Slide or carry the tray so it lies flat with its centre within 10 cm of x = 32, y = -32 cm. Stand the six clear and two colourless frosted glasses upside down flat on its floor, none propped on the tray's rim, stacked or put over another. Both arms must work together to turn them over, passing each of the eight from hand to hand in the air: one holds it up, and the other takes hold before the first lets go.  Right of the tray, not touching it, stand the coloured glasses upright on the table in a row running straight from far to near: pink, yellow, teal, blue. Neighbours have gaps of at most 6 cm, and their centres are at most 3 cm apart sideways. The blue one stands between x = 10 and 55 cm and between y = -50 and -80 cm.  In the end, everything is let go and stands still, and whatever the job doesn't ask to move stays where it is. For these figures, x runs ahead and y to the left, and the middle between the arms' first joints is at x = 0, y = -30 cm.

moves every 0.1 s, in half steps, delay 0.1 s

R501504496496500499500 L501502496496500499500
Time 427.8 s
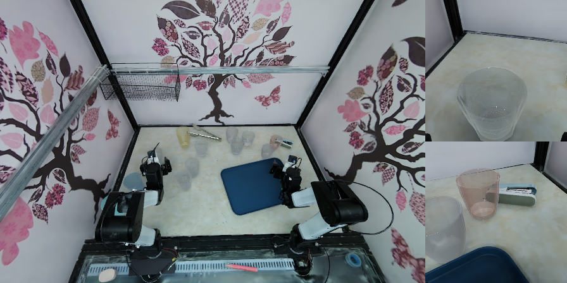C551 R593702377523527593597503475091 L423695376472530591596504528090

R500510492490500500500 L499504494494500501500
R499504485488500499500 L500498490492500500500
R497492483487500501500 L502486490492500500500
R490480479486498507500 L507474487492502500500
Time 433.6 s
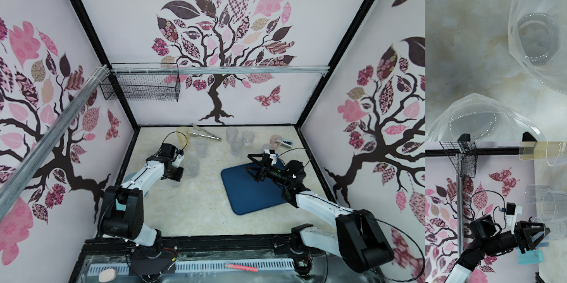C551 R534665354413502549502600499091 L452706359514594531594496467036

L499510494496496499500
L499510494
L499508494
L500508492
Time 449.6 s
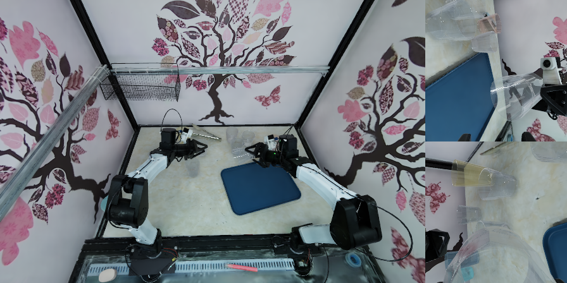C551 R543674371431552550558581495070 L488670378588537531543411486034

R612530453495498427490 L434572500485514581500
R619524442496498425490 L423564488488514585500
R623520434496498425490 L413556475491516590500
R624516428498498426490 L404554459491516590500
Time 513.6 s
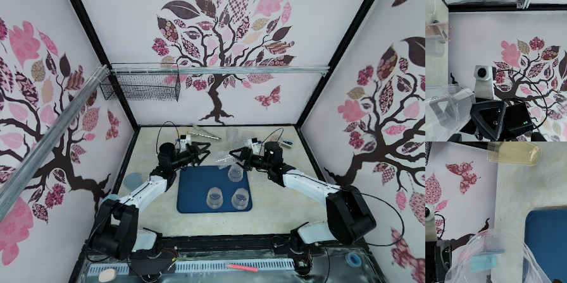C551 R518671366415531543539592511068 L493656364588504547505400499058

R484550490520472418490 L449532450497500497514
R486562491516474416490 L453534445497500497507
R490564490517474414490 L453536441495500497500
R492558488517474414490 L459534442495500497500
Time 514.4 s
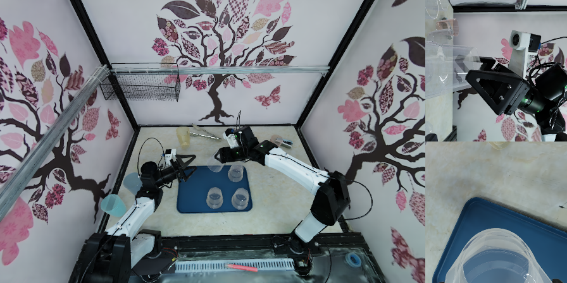C551 R504675367445574539581535548068 L478662349586501550502400498082

R495536495515480432490 L478530469492498498500
R498532498510484443490 L481532475490500498500
R498526498508486453490 L482532480488500497500
R505524497506490464490 L485532484488500497500
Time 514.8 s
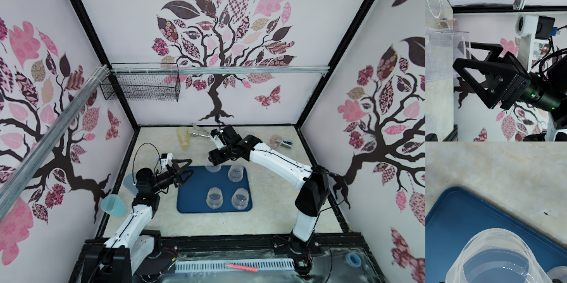C551 R499677368461582542581509558068 L475663345586500551501400497082

R505522495502492472490 L489528485490498498500
R510522494498494479490 L492524490492498500500
R509520496497496485490 L495522493492498500500
R511518494496498489490 L495524497490500500500
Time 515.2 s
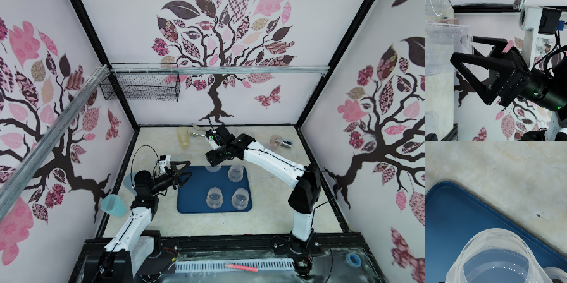C551 R498677368467584543580501560068 L474663344586499551501400497082

R511518494496498491490 L495528497490500500500
R510518494496498491490 L495528497490498500500
R510516494496498491490 L497526497490498500500
R510516494495498493490 L498518500492500500500
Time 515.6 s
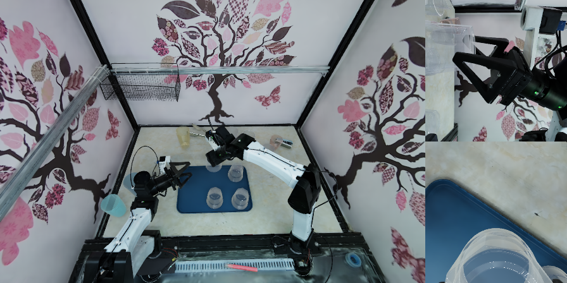C551 R499678368468585543580500560068 L474665343586500552501400499082

R505510495497500495490 L500508500
R502504498 L500506500
hold
hold
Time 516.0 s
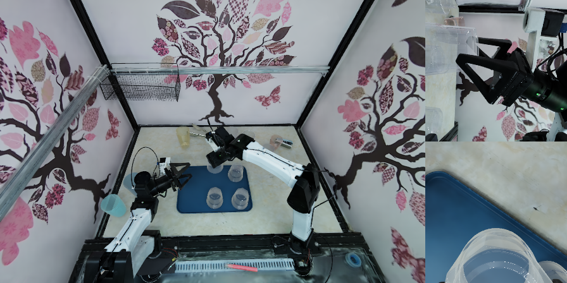C551 R500680367470586541579499561068 L474666343586501552501400501082

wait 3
R490506506503500505490
R481514512507500508490
R476536515507500508490
R479562514505500505490
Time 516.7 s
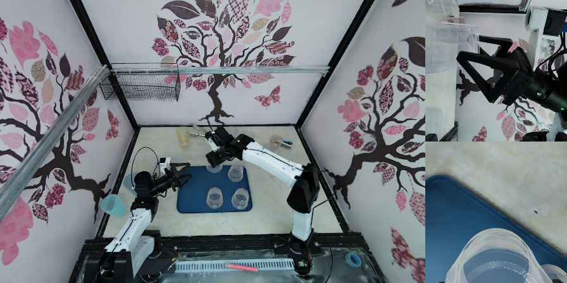C551 R498680368468584543579499561068 L474666343586501552501400502082

R488586508
R495598503
R500590502500500502490
R498576502500500502490
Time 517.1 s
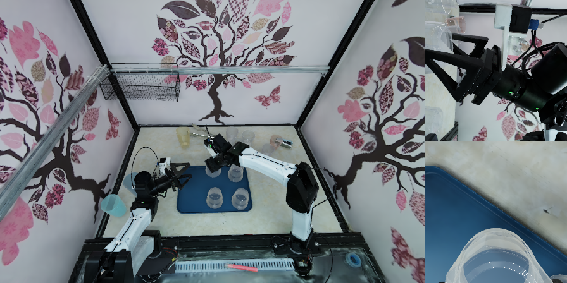C551 R498693368469585542579498561068 L474666343586502552501400502082

R495556503500500502490
R500546500
R500532498
R502522498
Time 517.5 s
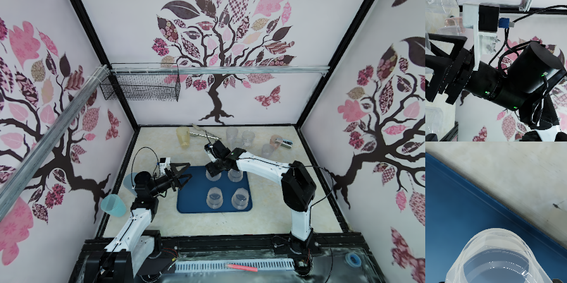C551 R498702368470586541579498561068 L474666343586502552501400502082

R500512500
R500510500
R502512498
R503512497
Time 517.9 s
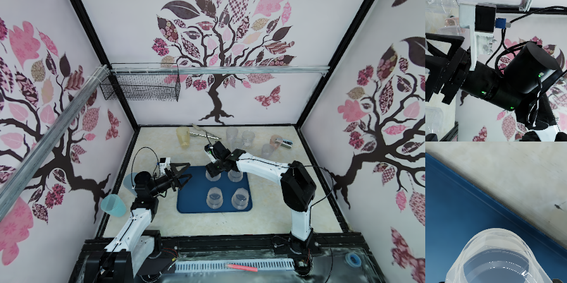C551 R498702368469585542579498561068 L474666343586502552501400502082

R503510497
R503506497
hold
hold
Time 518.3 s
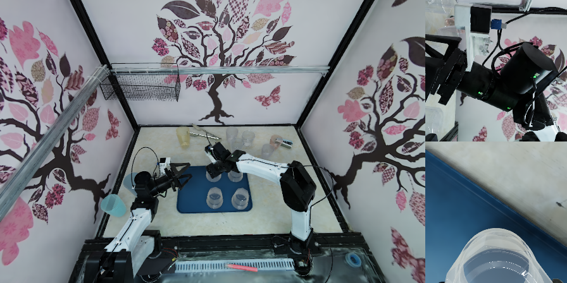C551 R498704368470586542579498561068 L474666343586502552501400502082

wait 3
R500504500
R500510500
R500512500500500500516
R500510500500500498516
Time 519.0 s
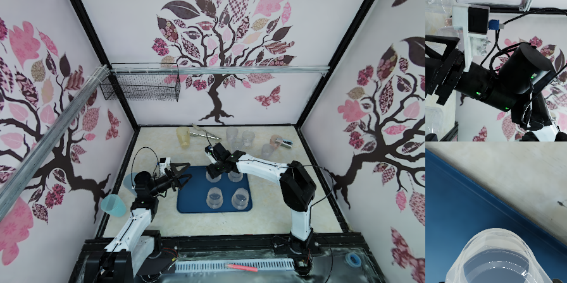C551 R499705367470586542579498561069 L474666343586502552501400502082

R498506502500500498515
R500508500
R508500493495500495500
R515492487491500492500
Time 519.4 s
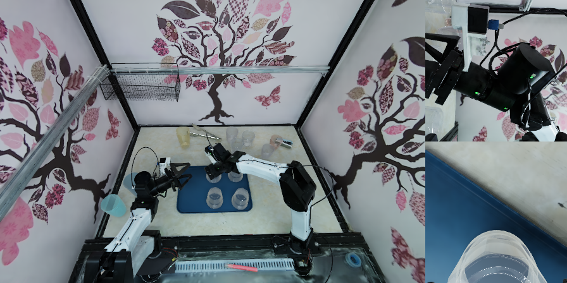C551 R498704368469585542579499561083 L474666343586502552501400502082

R519468486490502490500
R519442488492502490500
R523414497493504492500
R536400502495508495500
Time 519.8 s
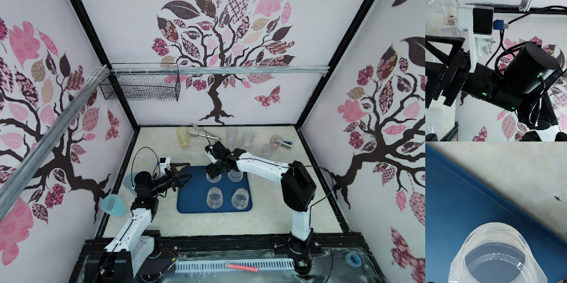C551 R499701367472587540579498561083 L474666343586502552501400502082

R567402504491512494500
R596406510490518492500
R625410517488526491460
R639412522488528491460
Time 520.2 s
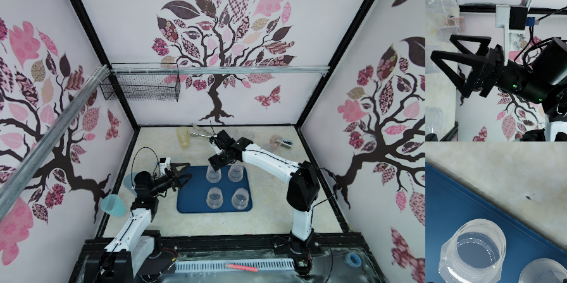C551 R507688370476589539583498556074 L474666343586502552501400502082

R650420526488530491472
R655426531490532492492
R658442534490532492500
R658454534490532492500
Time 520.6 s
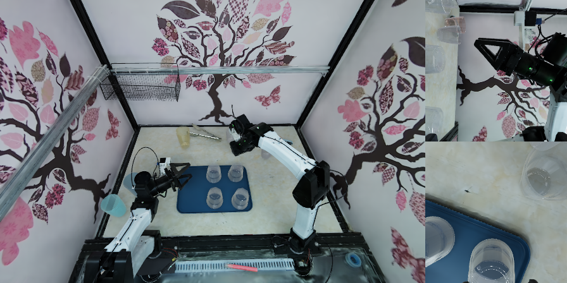C551 R533677381487591540593497536037 L474666343586502552501400502082

R656474534491532492500
R652492537491530492500
R631518536491526492500
R614530539493522494500
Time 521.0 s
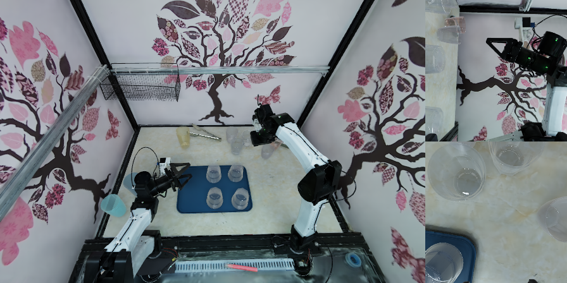C551 R559674390498592540599496516037 L474666343586502552501400502082

R581548534491514494500
R555558530491510496500
R531558517491504496500
R519558506489500496500
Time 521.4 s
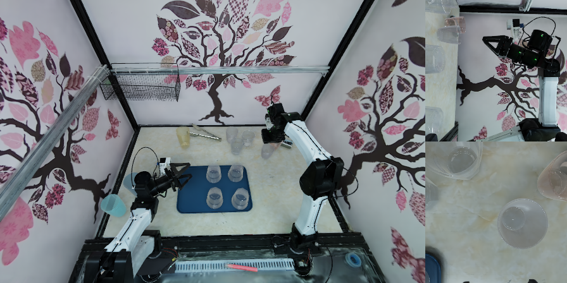C551 R570680395502592538600495507037 L474666343586502552501400502082

R508540500491498496500
R504524499495498497500
R503514497
R504514493494498499500
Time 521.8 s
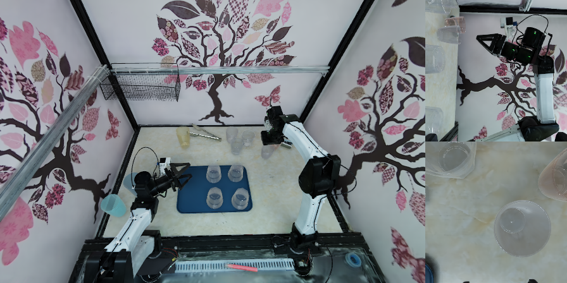C551 R570684396503593536600494507037 L474666343586502552501400502082

R504510493494498499500
R504510491494498499500
R506510491495498497500
R504510491494500499500
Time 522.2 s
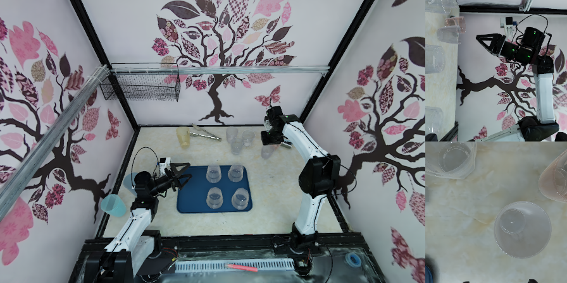C551 R570685396503593536600494508037 L474666343586502552501400502082

R504508493
R503506495
R501504496
R500504498
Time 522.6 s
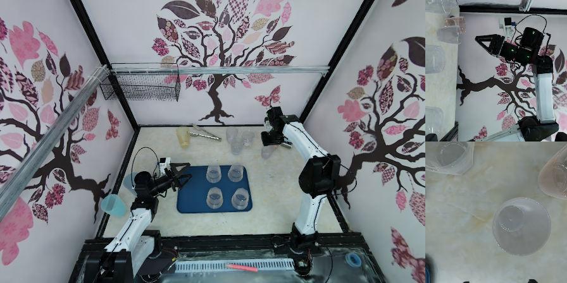C551 R571686395503594535599494508037 L474666343586502552501400502082

hold
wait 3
R499508516504500501500
R498518528506498501500
R499538545508498500500
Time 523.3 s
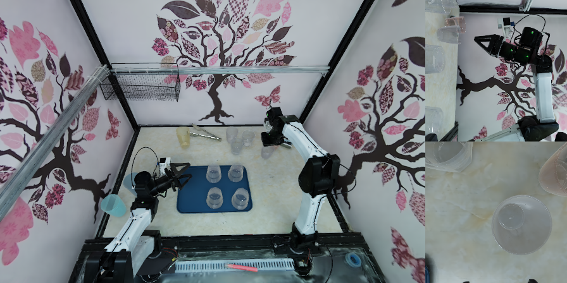C551 R571687396503594534599494508037 L474666343586502552501400502082

R499554553510500500500
R499570551508500502500
R502580547508500502500
R504576540506500501500
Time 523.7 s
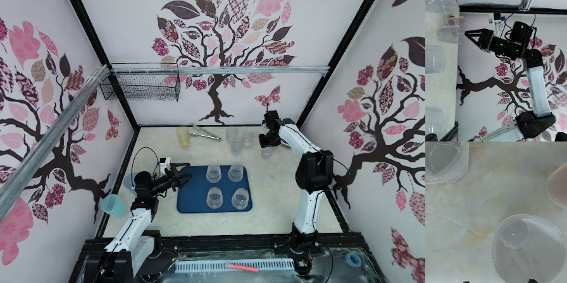C551 R571697400504594534599493508037 L474666343586502552501400502082

R502570531
R499552524504498501500
R499538516
R499518516
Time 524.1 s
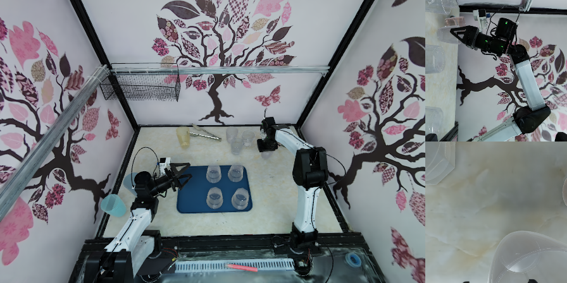C551 R572709403504595532599493508037 L474666343586502552501400502082

R497506512
R497498512
R498498510
R498500508
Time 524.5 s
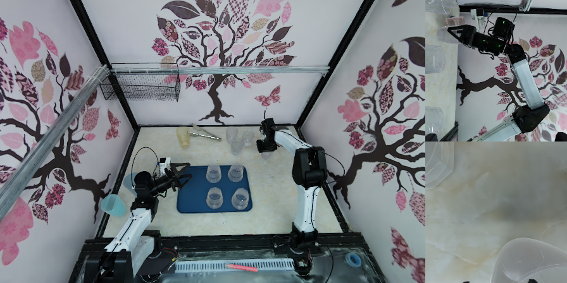C551 R572711403504594533599493508037 L474666343586502552501400502082

R499500506
R499500504
hold
hold
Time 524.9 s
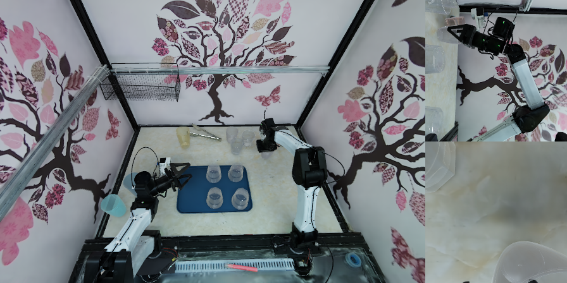C551 R572711404503594534599493508037 L474666343586502552501400502082

hold
hold
hold
R500500500498500500464
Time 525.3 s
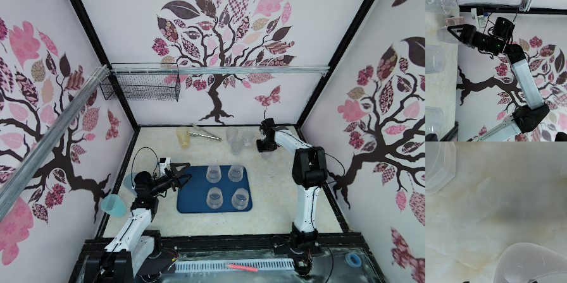C551 R572711404503594534599493508037 L474666343586502552501400502082

R500500500498500500464
R500500502500500500485
R500500502500500500494
R500500502500500500494
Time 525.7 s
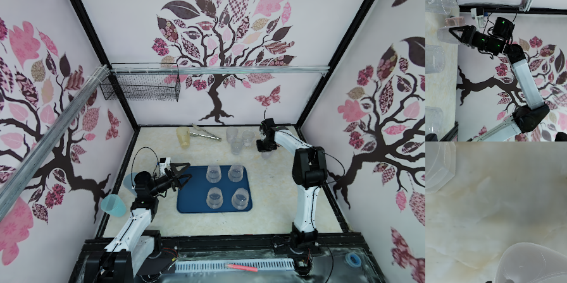C551 R572711404503594534599494508007 L474666343586502552501400502082

R500500502500500500494
R502488490494500499494 L500498502
R502476480490500498494 L501498504
R497448477487500501494 L503498505500498500500
R491424478488502508494 L505496505
R471392483495502522494 L505494507
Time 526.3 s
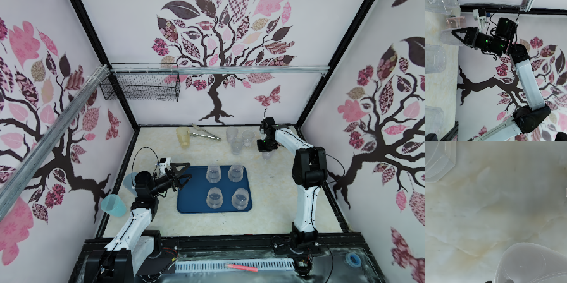C551 R571706402503595530599494509007 L474667343586502551501400502082

R455378482499504533494 L506494510
R435374470500504547494 L505494513
R421370460502506558494 L507492516504494499500
R407364449503506570494 L508488518504494499500
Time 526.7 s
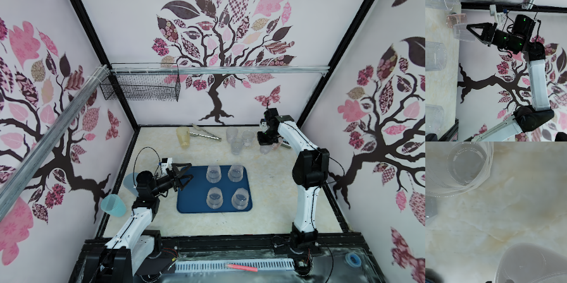C551 R564692401486595529599512508007 L476668344586503550501400503082

R397354447506506579494 L510484519506494499500
R389352445508506586494 L512484521504494499500
R385364443507506590494 L513482523504494499500
R385380443507504591494 L515480526506494499500
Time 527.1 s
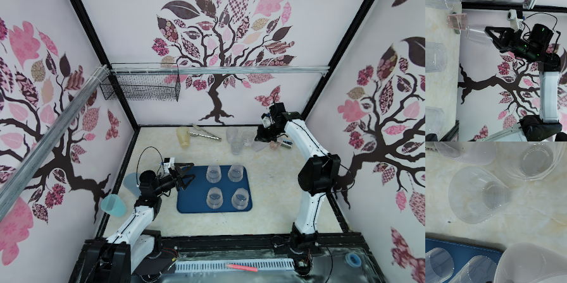C551 R551675394455583532588547504007 L478668345586503550501400504082

R384384449509504592494 L515478526506494499500
R382388448511500590494 L515478524506494499500
R385386447516500589494 L517478524507494497500
R395392447516498585494 L515478524507494497500
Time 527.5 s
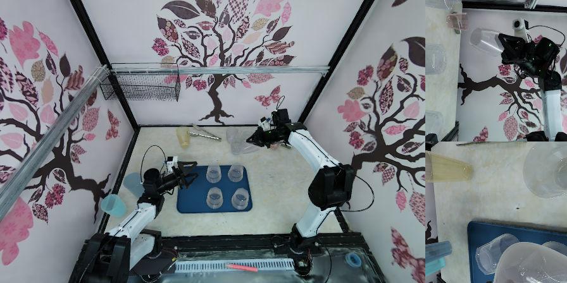C551 R538669385430564533567574498007 L481668346587503550502400504082

R405394449517498581494 L515478526506494499500
R416400453517498575494 L511476523507494497500
R422406453518496569494 L511476523507494497500
R434414455516496561494 L510480521504494499500
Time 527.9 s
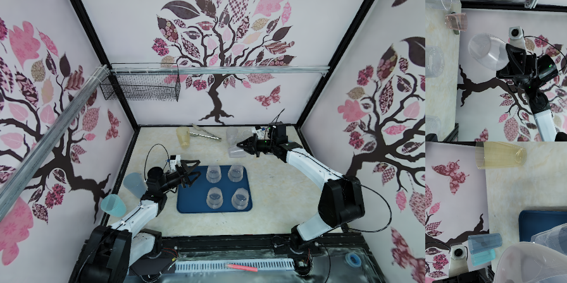C551 R523665375413535534536593495007 L484669348587503550502400503082

R442420457517496555494 L510480519504496499500
R453428461515498546494 L508478518504496499500
R460434465514498540494 L507482516
R471440473514500532494 L505484513
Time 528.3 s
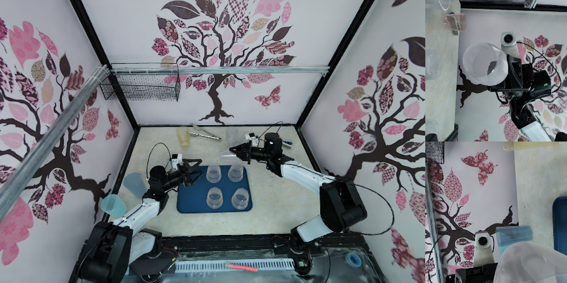C551 R516665369407520532519598493007 L486668349587503550502400503082

R479446481513500523494 L505484513
R490452490515502517494 L503484513
R495456493514502513494 L501484513504496499500
R497462495512502509494 L499480512505496497500
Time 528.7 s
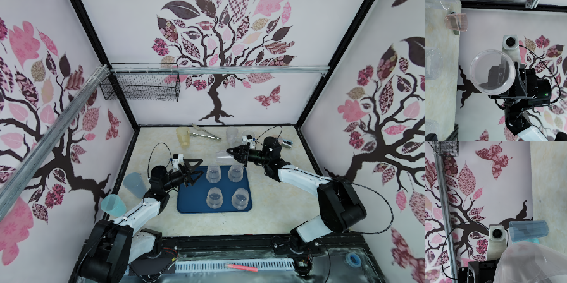C551 R513662366406512531511599494007 L486668349587504550502400504082

R497466495510502508494 L499482512505496497500
R497468495511502506494 L499482512504496499500
R497468495511502506494 L500484510
R499472496509502506494 L501488506
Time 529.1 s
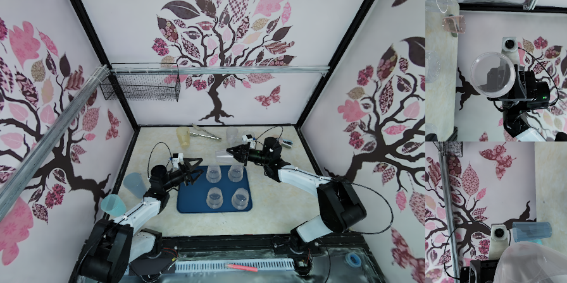C551 R512661366405510531509600496007 L486666351586502551501400501082

R501478496507502504494
R503482497505502503494
R500490498
hold
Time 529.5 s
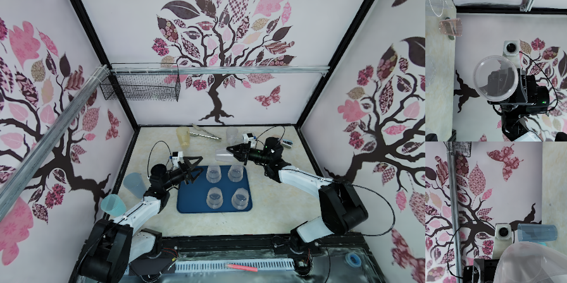C551 R512657366406506532507600500007 L486666351586501552501400501082

R500504500
R500506500
R500506500
R500504500
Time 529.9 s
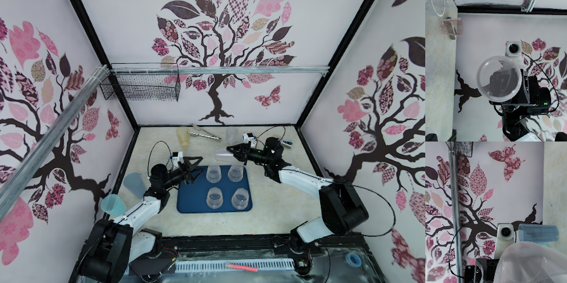C551 R512658366406507532507600500007 L486666351586502552501400502082

hold
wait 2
L505496507502500498500
L511492515504498499500
L527492528
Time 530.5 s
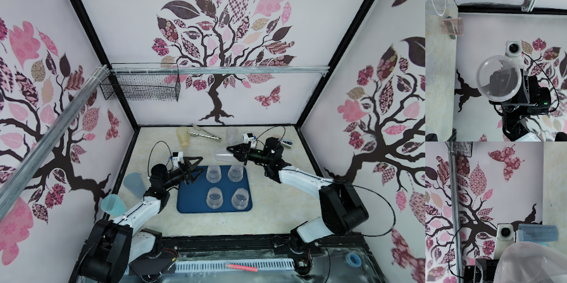C551 R512658366406507532507600500007 L487666351586502552501400502082

L539494539
L555498549502500498500
L562498552
L563496548502500498500
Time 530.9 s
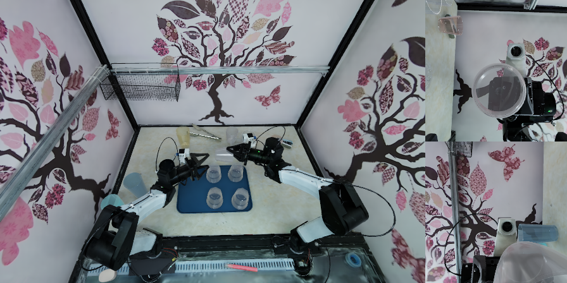C551 R512658366406507532507600500007 L496667357587503549502400503082

L558494543
L542496534505498497500
L531500525502498498500
L515502517
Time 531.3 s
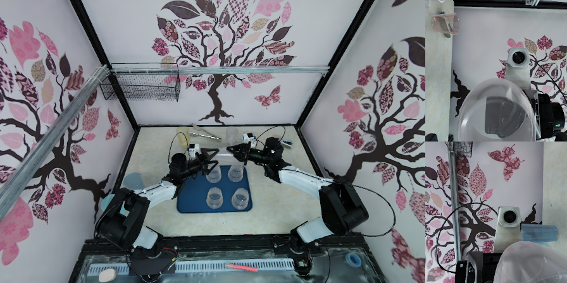C551 R512658366406507532507600500007 L504666362588503548502400503082

L506500511
L500502508
L499506506
L501508506
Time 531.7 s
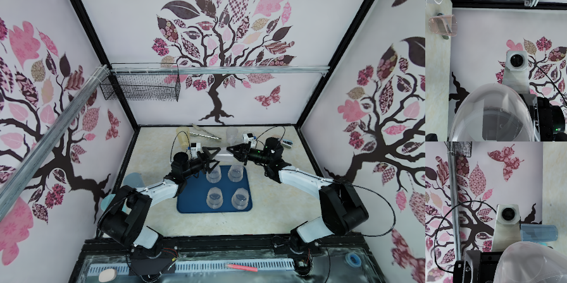C551 R512658366406507532507600499007 L506665363587503549502400502082

L501508506
L501506506
hold
hold
L500496500
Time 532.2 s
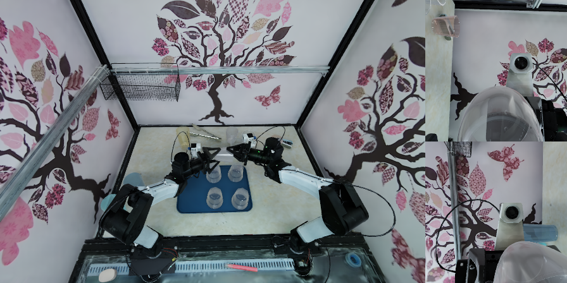C551 R512658366406507532507600499007 L506666363587503549502400503082

hold
hold
hold
hold
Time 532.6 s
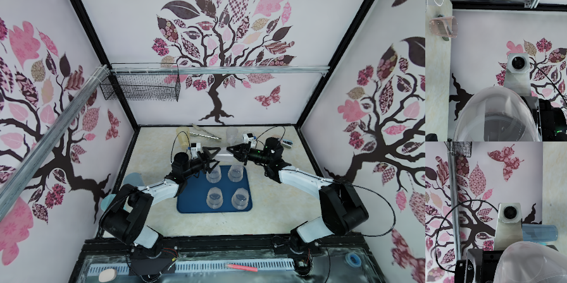C551 R512658366406507532507600499007 L506666363587502549502400502082

L500502500500500500460
L502502500500500500460
L502502500500500500460
L500500500500500500460
